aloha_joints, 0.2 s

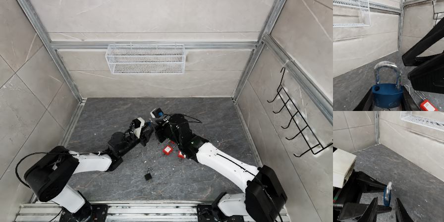R joints 41 77 54 3 -4 -6, 323 -9 266, 66 67 -34, 73 -68 6, 23. L joints -37 92 33 60 8 0, 343 15 216, 71 -70 0, -70 -71 0, 38. Camera -120 -65 880, 65 0 -76, 0 -100 0
[-0.652, 1.611, 0.573, 1.052, 0.131, 0.000, 0.40, 0.715, 1.340, 0.938, 0.055, -0.069, -0.097, 0.24]

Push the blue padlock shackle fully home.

[-0.652, 1.611, 0.573, 1.052, 0.131, 0.000, 0.00, 0.720, 1.402, 0.974, 0.086, -0.064, -0.095, 0.24]
